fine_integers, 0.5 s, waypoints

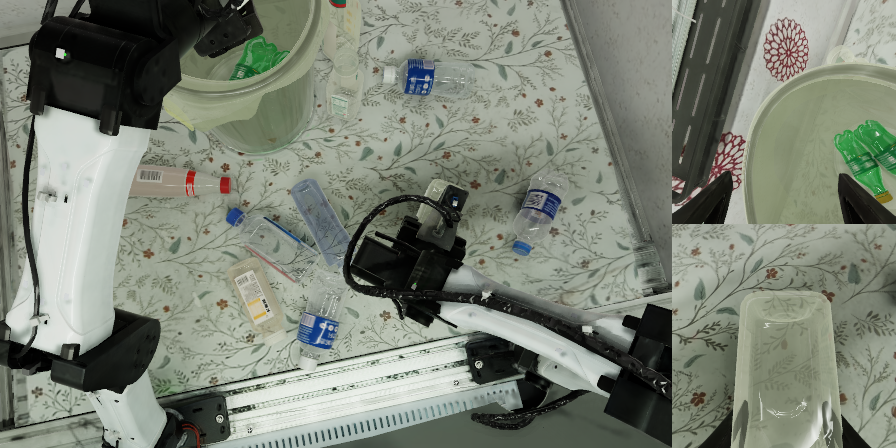R 233 -188 50, 52 -39 -76, -58 -82 2, 54. L 529 42 344, 76 -32 -56, -65 -30 -70, 74. Camera 149 -9 771, 17 -3 -98, -20 -98 0
23268,-18834,5040,26260,-8240,9555,5439,52859,4194,34413,-19421,16604,-12887,7401

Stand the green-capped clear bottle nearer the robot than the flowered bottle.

24065,-18564,7851,26760,-9191,8467,4344,51803,4275,37472,-18236,16690,-13377,7464
